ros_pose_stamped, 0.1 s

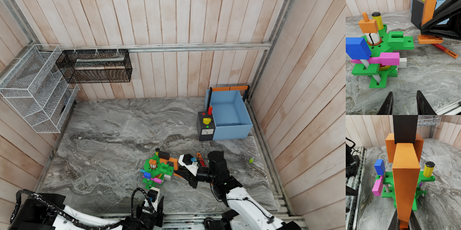R 201 -99 148, 30 90 -30, 94 -33 -5, 12. L 103 -19 114, 86 -30 -42, -33 -95 0, 32. Camera -115 -96 903, 63 1 -78, -2 -100 -3
right_pose: {position: {x: 0.2014, y: -0.0992, z: 0.1485}, orientation: {x: -0.666, y: -0.455, z: -0.470, w: 0.357}}
right_gripper: {position: 0.0119}
left_pose: {position: {x: 0.1033, y: -0.0189, z: 0.1144}, orientation: {x: 0.831, y: -0.139, z: 0.531, w: 0.090}}
left_gripper: {position: 0.0316}

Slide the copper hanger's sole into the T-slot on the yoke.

right_pose: {position: {x: 0.2062, y: -0.0944, z: 0.1565}, orientation: {x: -0.646, y: -0.459, z: -0.498, w: 0.353}}
right_gripper: {position: 0.0000}
left_gripper: {position: 0.0323}
